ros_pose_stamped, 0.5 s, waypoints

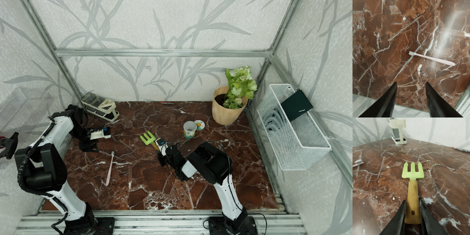R 364 29 20, 69 59 -41, 65 -76 -1, 26. L 336 337 118, 6 -20 -98, -95 -30 0, 56. Camera -115 -59 887, 64 -1 -77, -1 -100 0
right_pose: {position: {x: 0.3643, y: 0.0289, z: 0.0197}, orientation: {x: -0.790, y: -0.288, z: -0.507, w: 0.190}}
right_gripper: {position: 0.0255}
left_pose: {position: {x: 0.3359, y: 0.3371, z: 0.1176}, orientation: {x: 0.803, y: -0.586, z: 0.084, w: 0.061}}
left_gripper: {position: 0.0561}

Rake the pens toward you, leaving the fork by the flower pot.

right_pose: {position: {x: 0.4210, y: 0.0226, z: 0.0679}, orientation: {x: -0.834, y: -0.201, z: -0.496, w: 0.132}}
right_gripper: {position: 0.0000}
left_pose: {position: {x: 0.3359, y: 0.3371, z: 0.1176}, orientation: {x: 0.803, y: -0.586, z: 0.085, w: 0.060}}
left_gripper: {position: 0.0566}
